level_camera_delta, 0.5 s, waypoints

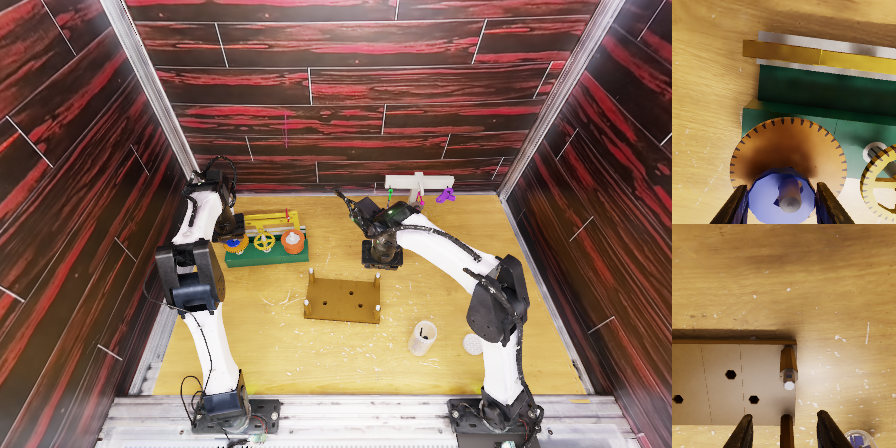R 111 744 460, 0 99 17, 100 1 -7, 40. L -318 768 569, -5 99 16, 98 2 21, 39. Camera 885, -1 77 63, 100 1 0

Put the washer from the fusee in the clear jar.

R500500500500500500501 L498490495503500498461
